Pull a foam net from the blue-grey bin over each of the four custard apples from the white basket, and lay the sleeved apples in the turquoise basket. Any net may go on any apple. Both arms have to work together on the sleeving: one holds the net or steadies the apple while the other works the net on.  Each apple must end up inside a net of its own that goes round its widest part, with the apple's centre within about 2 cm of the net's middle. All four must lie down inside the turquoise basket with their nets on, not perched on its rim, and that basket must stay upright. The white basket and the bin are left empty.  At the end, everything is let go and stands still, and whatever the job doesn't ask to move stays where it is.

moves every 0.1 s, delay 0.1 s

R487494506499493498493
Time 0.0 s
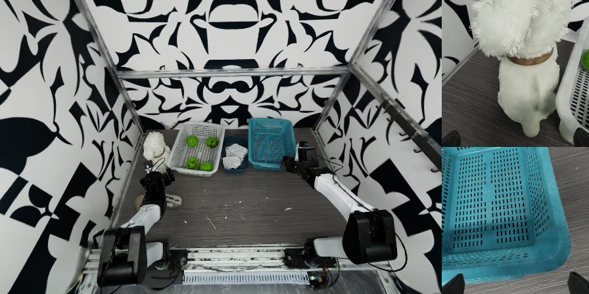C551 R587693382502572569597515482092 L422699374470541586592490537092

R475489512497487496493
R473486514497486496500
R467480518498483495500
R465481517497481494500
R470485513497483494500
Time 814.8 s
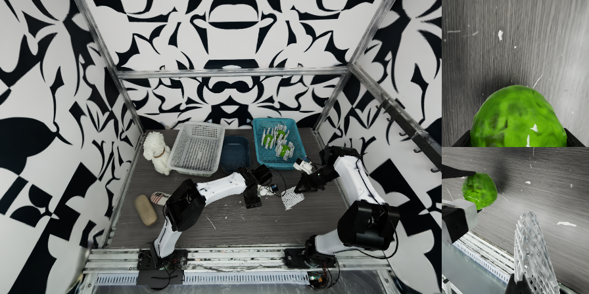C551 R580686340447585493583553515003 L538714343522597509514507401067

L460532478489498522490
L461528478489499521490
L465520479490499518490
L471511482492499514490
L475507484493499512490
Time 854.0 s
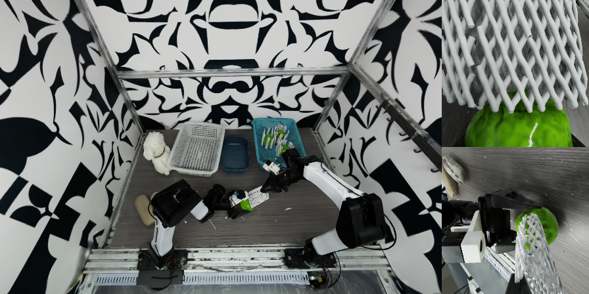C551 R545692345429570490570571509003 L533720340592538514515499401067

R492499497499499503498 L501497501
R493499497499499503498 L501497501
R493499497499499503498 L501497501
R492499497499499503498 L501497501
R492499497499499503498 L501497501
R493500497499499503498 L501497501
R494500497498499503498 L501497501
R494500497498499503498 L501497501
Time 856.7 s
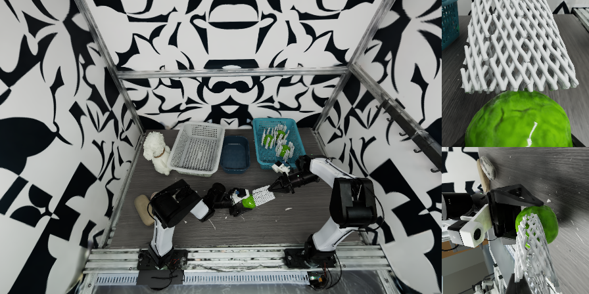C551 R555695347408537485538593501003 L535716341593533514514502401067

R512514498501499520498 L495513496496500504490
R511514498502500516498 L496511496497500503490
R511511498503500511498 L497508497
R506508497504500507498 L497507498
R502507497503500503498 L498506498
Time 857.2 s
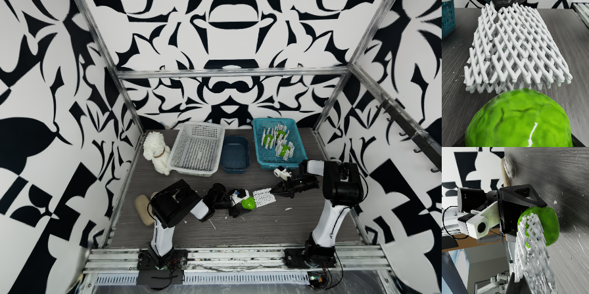C551 R557701346403521485521598501003 L535718340593535513514500401067

R499506496 L498505499
R498506497 L499505498
R496505497 L499504499
R494505498 L500503500
R493503498
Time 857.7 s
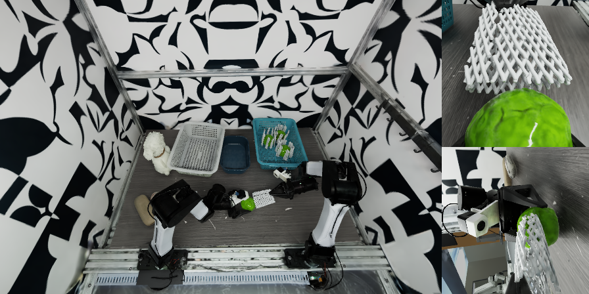C551 R556702346403521485521598502003 L534720340592536513514499401067

R493502498 L501498502
R493500498 L502495503
R493499498 L503493504503499498490
R494498498 L504492503503500498490
R494498497 L504492503503500498490
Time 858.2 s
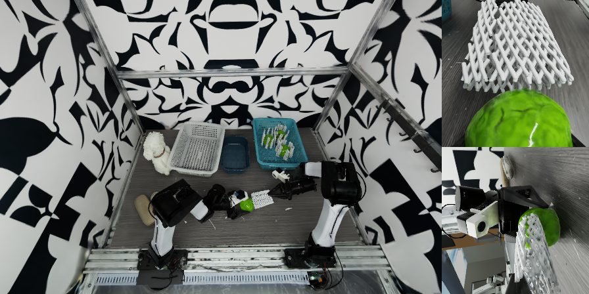C551 R555704346404522485522598502003 L533721340591539513515497401067

R495497497 L504492503503500497490
R495497497 L504491503503500497490
R495497497 L505490503503500497490
R495497497 L505490503503500497490
R496497497 L505490503503500497490
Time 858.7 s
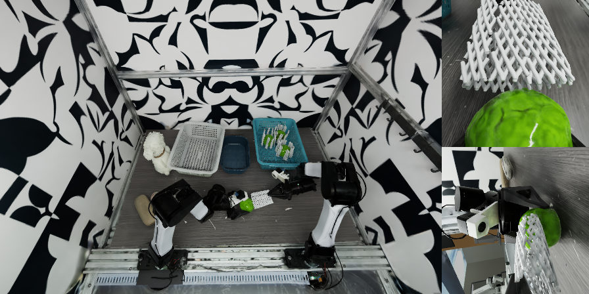C551 R555704346404522486522598502003 L533722340591539512515497401067

R496497497 L505490503504500497490
R496497497 L505490503504500497490
R496497498 L505489503504500497490
R496497497 L505489503503500497490
R496497497 L505490503503500497490
R496498497 L505489503503500497490
R496498497 L505489503504500496490
R496498497 L505489503504500496490
R496498497 L505489503504500497490
R495496497500500498498 L505489503504500496490
R494495498500500494498 L505489503504500496490
R493493497501500491498 L505489503504501496490
R493494497500499490498 L505489503504501496490
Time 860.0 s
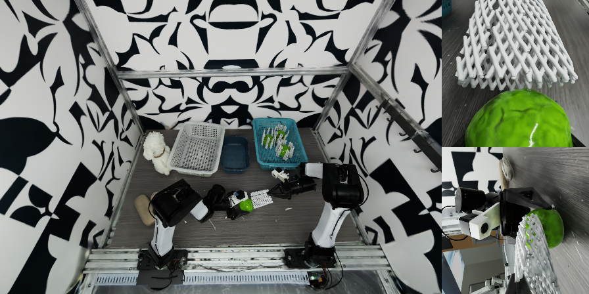C551 R554701346404526487526597505003 L533722340591540513515497401067

R494497497499500489498 L505489503504501496490
R494499497497500489498 L505489503504501496490
R494499497498501489498 L505489503503501496490
R494498497498501489498 L505489502503501496490
R494499496498501489498 L505490502503501497490
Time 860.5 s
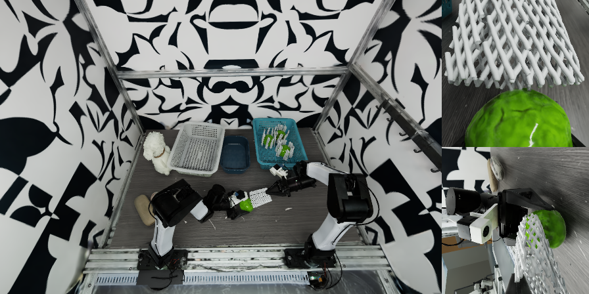C551 R551698346409539487538592508003 L533722340591539513515497401067

R493499496497501489498 L505490502503501497490
R493500496497501489498 L504491502503501497490
R493499496497501489498 L504491502502501497490
R492499496497501490498 L504491502502500497490
R492498497497501490498 L504491503503500497490
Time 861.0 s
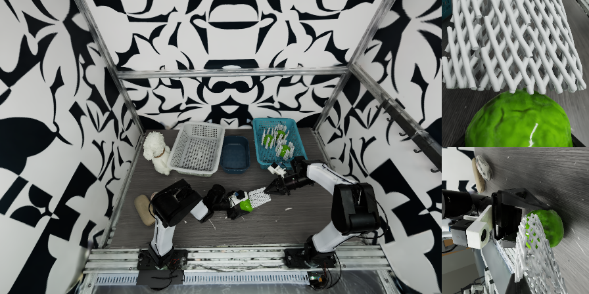C551 R549696345415551488550586510003 L533722339591539512515497401067

R491497498497501490498 L504491503503500497490
R491497497497501490498 L504490503503500497490
R491497497498502490498 L504490503503500497490
R491497497498502490498 L504489504503500497490
R491497497498502490498 L504489504503500497490
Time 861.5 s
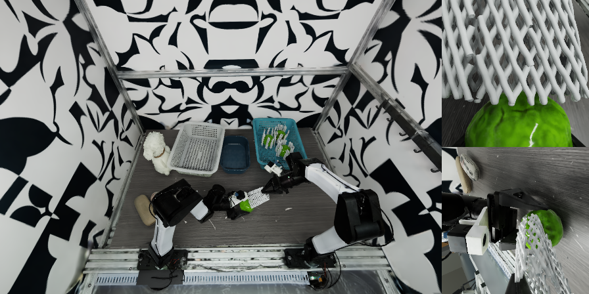C551 R545694344423563489562578512003 L533722339591539512514496401067

R491498498497502491498 L504489504503500497490
R494500498497502493498 L504490504503500497490
R494499498497502495498 L504490504503499497490
R493498497497502497498 L504490504503500497490
R491496497497501497498 L504490504503500497490
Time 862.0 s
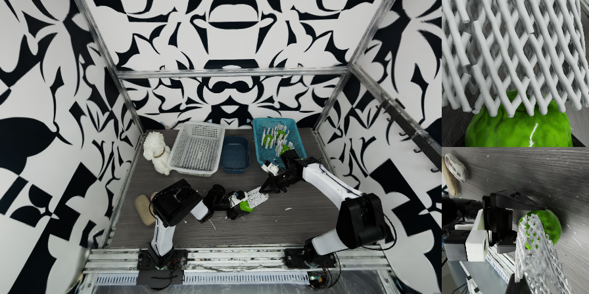C551 R544693344429570490569572511003 L533722339591539512514497401067

R491496497497501498498 L504490503503500498490
R493498497497501500498 L504491503503500498490
R496500497497501501498 L504491503503499498490
R496501497497501502498 L503491503503499498490
R496501497496500502498 L503492503502500498490
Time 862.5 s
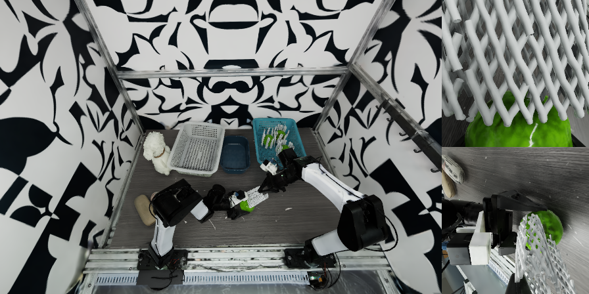C551 R543692344431572492571569511003 L533722339591539513515497401067

R496501497496500502498 L502493503
R495501497496500502498 L502493502
R495501496496500502498 L502493502
R495501497496500502498 L502493502
R495501496497499503498 L502493502
R495501496497499503498 L502493502
R495501496497499503498 L502493502
R495501496497499503498 L502493502
R495501496497499503498 L502493502
R495501496497499503498 L502493502
R494500497497499502498 L502493502
R492499498497499501498 L502493502
R490498499497499500498 L502493502
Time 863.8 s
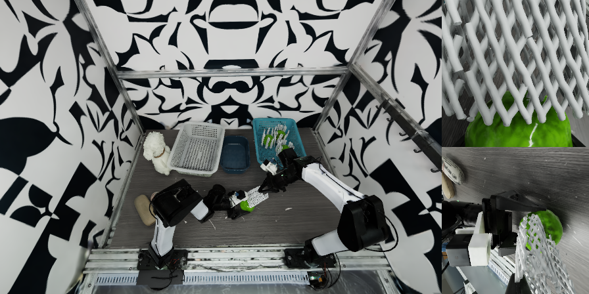C551 R542692345432573492572569511003 L533721340591538513515497401067

R489498500497500499498 L501494502
R489499500496500499498 L501494501
R489500501496500499498 L501495501
R488500501496500500498 L500495501
R487500502496501501498 L500496500
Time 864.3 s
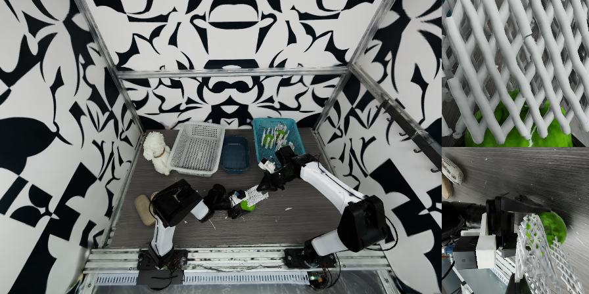C551 R540690345435576492575565513003 L534721340592538513515498401067

R489502501495501501498 L500497500
R490503500495500502498 L500498500
R492504500495500503498
R492504500495500503498
R492504499496500503498
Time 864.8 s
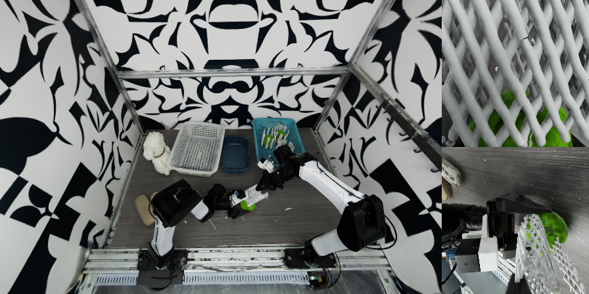C551 R540689345436577493576564511003 L534720340592537513515498401067

R492504500496500503498
R492504499496499504498
R492503499496499504498
R492503499496499504498
R492503499496499504498
R492503499496499504498
R492503499496499504498
R492503499496499504498
R499503500496499503498
R507502500496499502498
R516501501497499498498
R523501501499499493498
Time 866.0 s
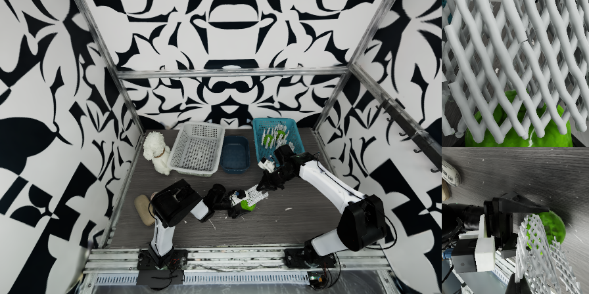C551 R542689345437577492577564510003 L534719340593535513514500401067

R527502500500499486498 L499505499
R531504498501499480498 L497510498497499503490
R533509493502500476498 L495514497496499505490
R535513489503500473498 L493519496495498506490
R535519487503501470498 L493521496494498507490
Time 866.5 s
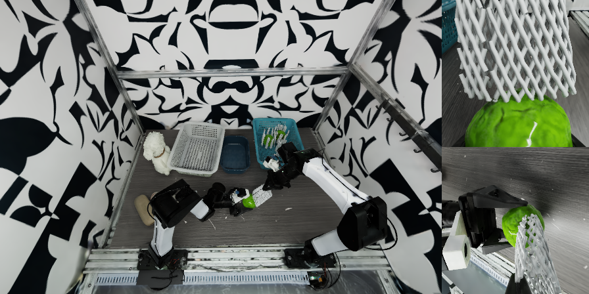C551 R547688344448585493584552514003 L536714341594530513512503401067

R538526488503502466498 L493520497494498507490
R536534492502504464498 L492520498495498507490
R531537498502505466498 L493518498495498506490
R523525507504505475498 L493518497495498506490
R517521514506506482498 L493519496494499506490
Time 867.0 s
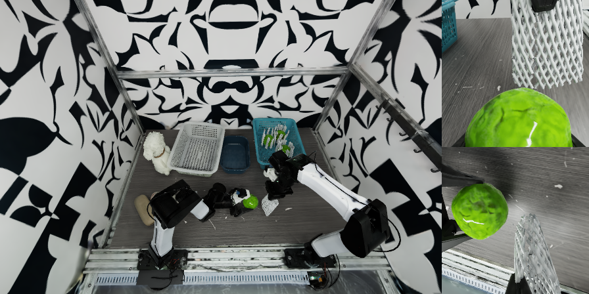C551 R554697336482598492597519517003 L536715341594531514514503401067

R513519516507506486498 L493519495494499506490
R509519515507505488498 L494517495495500505490
R507517515506504489498 L495514496496500504490
R507512516506504492498 L496510497497500502490
R507510516506504494498 L498507498
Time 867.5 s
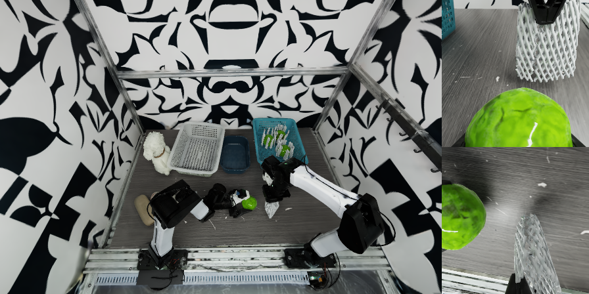C551 R555702337492600494598509516003 L535718340593535514514500401067

R507511515506504496498 L499505498
R507512513505503496498 L500503499
R506513513505503496498
R505511514505502497498
R505509514505502497498
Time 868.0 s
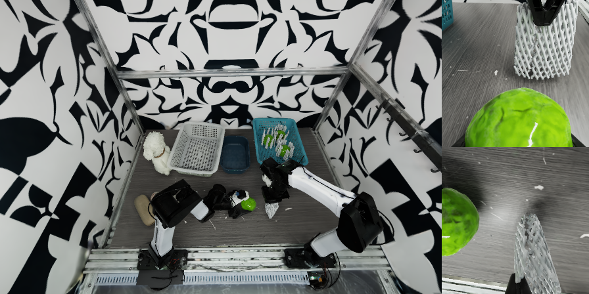C551 R555705337494600495599507515003 L534719340592536513515499401067

R505506514505502497498
R506504514505503497498 L501498500
R506504513504503497498
R506504513504503497498
R506504512504502497498
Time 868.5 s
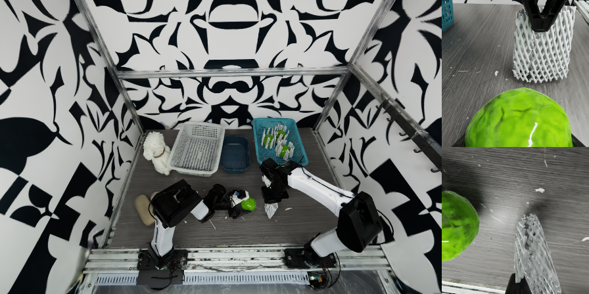C551 R555706338494600496599506515003 L534719340592536513515499401067

R506503511504502497498
R505501508503502498498
R504501505
R503501502
hold
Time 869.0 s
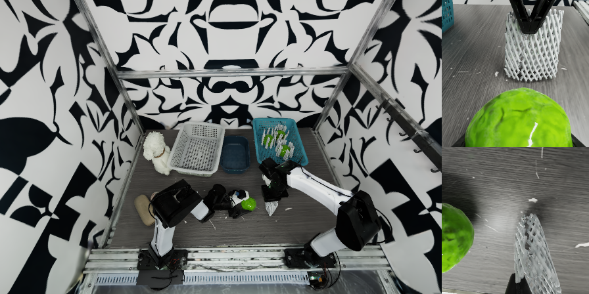C551 R556707340496600499599504514003 L535719340593536513514499401067

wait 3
R500502499
R500504499
R499505500
R499505501
R498503501
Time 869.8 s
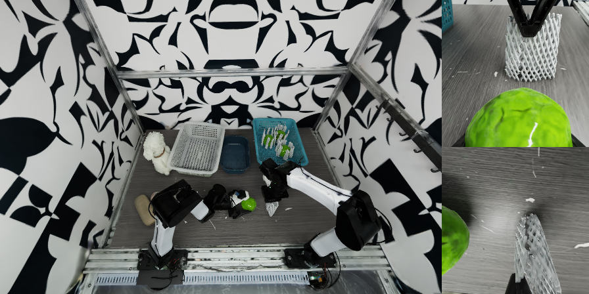C551 R557708340497600499599503514003 L535719340593536513514499401067

R499502501
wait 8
R499501499499500500514
R499500499499500500511
R499500499499500500508
R499496501
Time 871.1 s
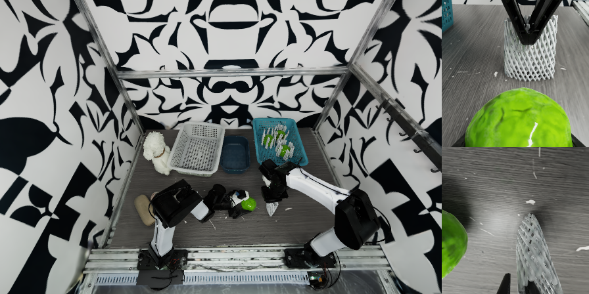C551 R557710340497600498599503514013 L535719340593536513514499401067

R499491501
R499488501
R499483501
R499478501
R498474503
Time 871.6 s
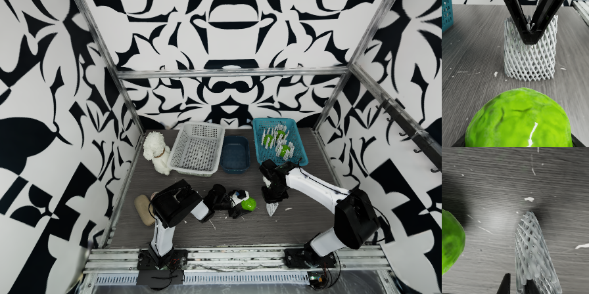C551 R557708339498600497599503514013 L535719340593536513514499401067

R499473502
R499478501
R500482501
R500485501
R499485502503499502500
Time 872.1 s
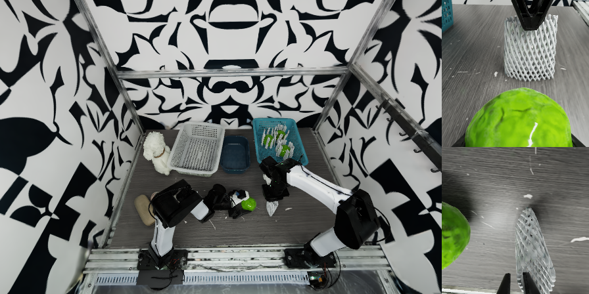C551 R557705339498600496599502513013 L535719340593536513514499401067

R498485503503499502500
R497485503503499502500
R498487503503499502500
R499492501
R500497499
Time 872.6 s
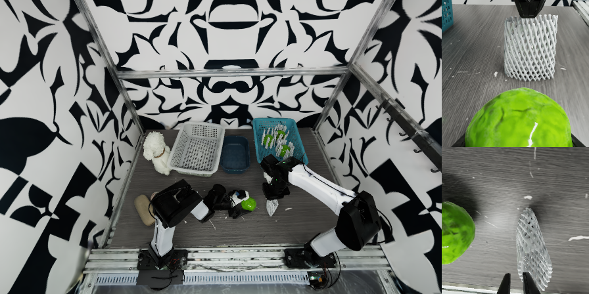C551 R557702340497600499599504513013 L535719340593536513514499401067

hold
hold
hold
hold
R502501500500498500487
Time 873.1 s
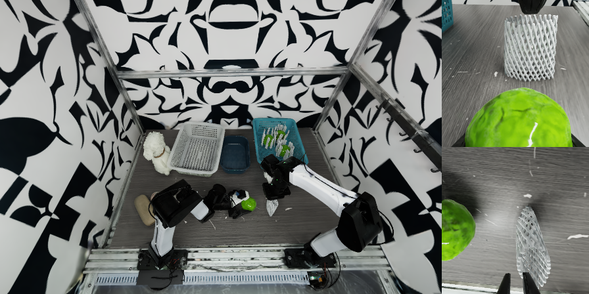C551 R557702340497600499599503514013 L535719340593536513514499401067

R504502500500496499487
R506502499500495499500
R508503498500494499500
R510503497500494499500
R511504496500494498500
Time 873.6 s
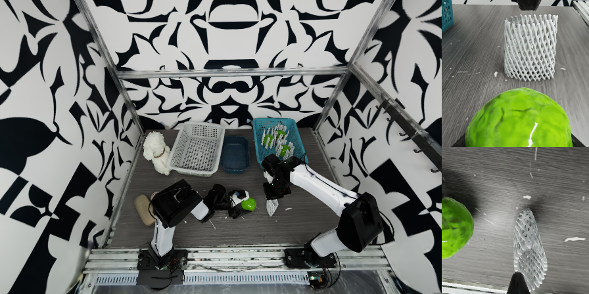C551 R558701341496600500598504520000 L535719340593536513514499401067

R509506495499495498500
R507507495499497497500
R506507495499498497500
R506507495
R505507495
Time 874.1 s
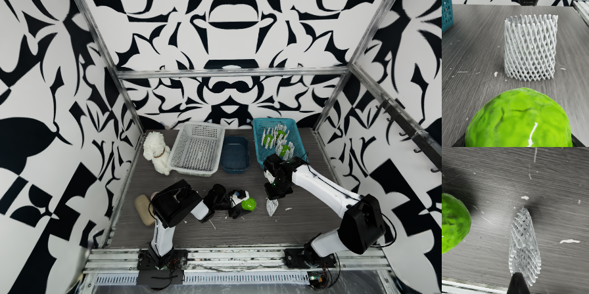C551 R559701340497600500597503524000 L535719340593536513514499401067

R505506495
R504505497
R502503499
hold
hold
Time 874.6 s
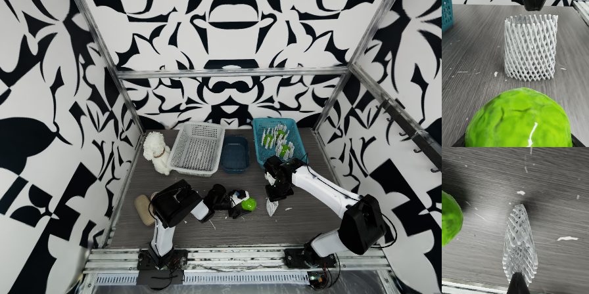C551 R560703339499600499597501524000 L535719340593536513514499401067

hold
hold
hold
hold
R500505500
R500511500
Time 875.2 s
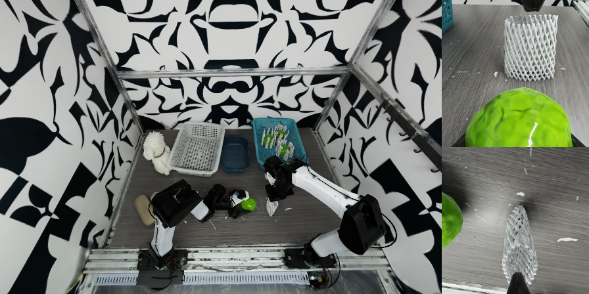C551 R560703339499600499597501524000 L535719340593536513514499401067

R500515500
R499517502
R498517503
R497518504
R497518504
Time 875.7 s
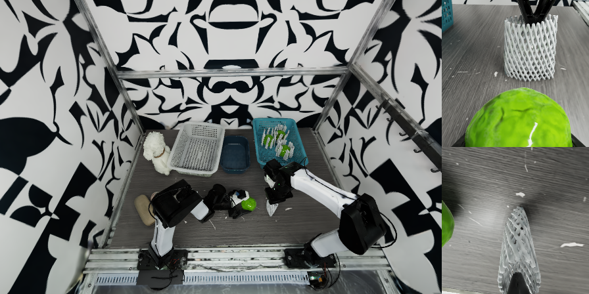C551 R561709338499600499597501524000 L535719340593536513514499401067

R498517504
R498516503
R498512502
R498511502
R499512502
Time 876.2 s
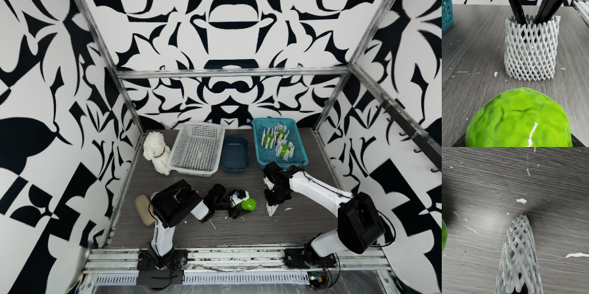C551 R560712339498600501597502524000 L535719340593536513514499401067

R500514500
R500514500
R499511500
R499509500
R500507499
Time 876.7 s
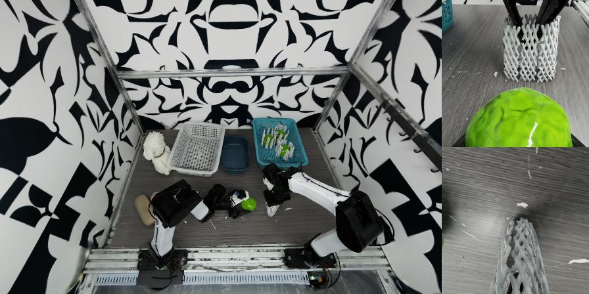C551 R560715339498600501597502524000 L535719340593536513514499401067

R501507499497501499500
R501507499497501499500
R500507498497500499500
R500506498
R500503499
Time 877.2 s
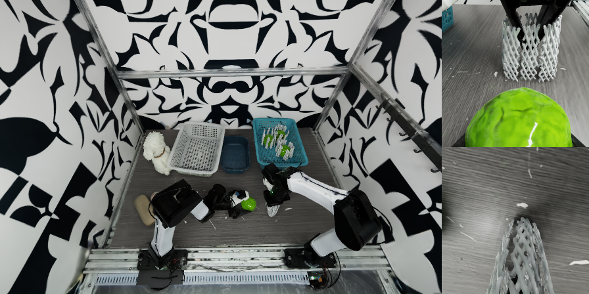C551 R561716339499600499597501524000 L535719340593536513514499401067

hold
hold
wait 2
R500501499500500500514
R500501500500500500511
R500500500500500500508
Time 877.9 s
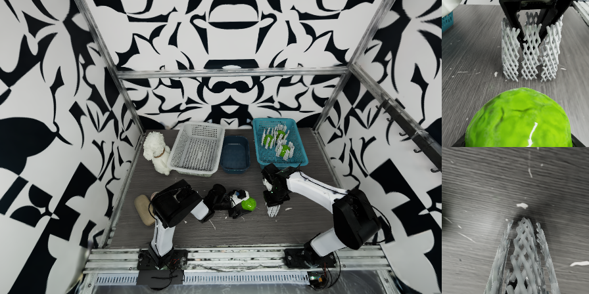C551 R561716339499600499597501524011 L535719340593535513514499401067

hold
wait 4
R500489500
R500478500
R499468501500500501500
R497459502501501503500
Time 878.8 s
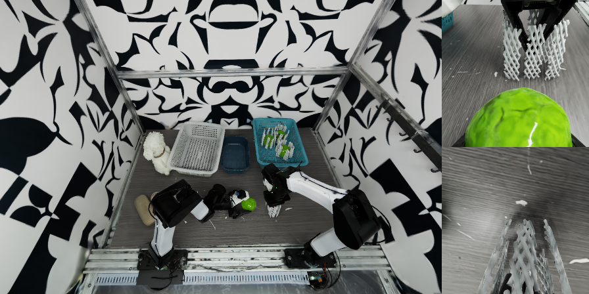C551 R561714339500600498597501524011 L535719340593536513514499401067

R493460502500502510500
R491463500498504516500
R487468499496504521500
R482470499496504524500
R478470500497503526500
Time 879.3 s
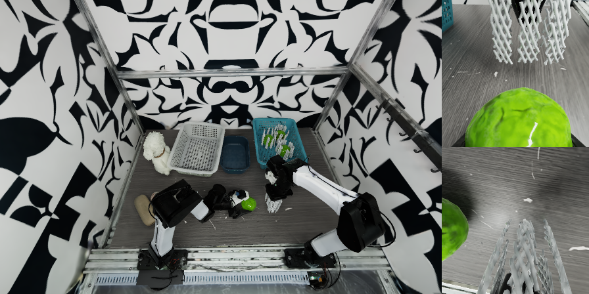C551 R558704340482598494597519516011 L535719340593536513514499401067

R476469501497503527500
R475471503498502526500
R474473503499501524500
R476477503500500521500
R481479504502500516500
